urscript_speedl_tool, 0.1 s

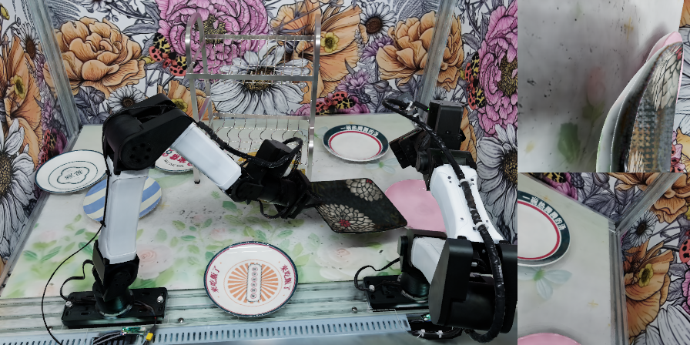R 358 531 834, 16 33 93, 84 -54 5, 93. L 129 684 786, 76 55 33, 54 -83 14, 9. Camera 763, -1 61 80, 100 1 0

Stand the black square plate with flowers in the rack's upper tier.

speedl(in_tool([0.000, 0.000, 0.000, 0.00, 0.00, 0.00]), a=5) # right
rq_move(0) # right
speedl(in_tool([0.031, 0.016, -0.107, 0.22, 0.30, 0.29]), a=5) # left
rq_move(255) # left
